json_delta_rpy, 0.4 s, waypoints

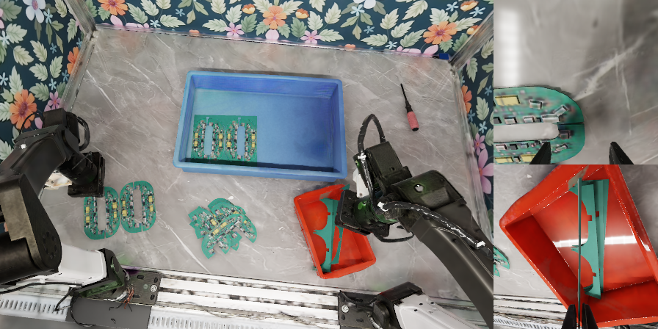R 171 -185 127, 3 23 -97, -17 -96 -23, 2. L 224 398 28, 1 0 -100, 98 21 0, 45. Camera -10 16 824, 38 2 -92, 10 -99 2

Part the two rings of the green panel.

{"right": {"position": {"x": 0.0, "y": -0.1, "z": 0.1}, "rotation": {"roll": 0.1, "pitch": 0.0, "yaw": -0.1}, "grip": 0.00}, "left": {"position": {"x": -1.6, "y": -0.8, "z": -0.7}, "rotation": {"roll": -0.4, "pitch": 0.9, "yaw": 0.9}}}
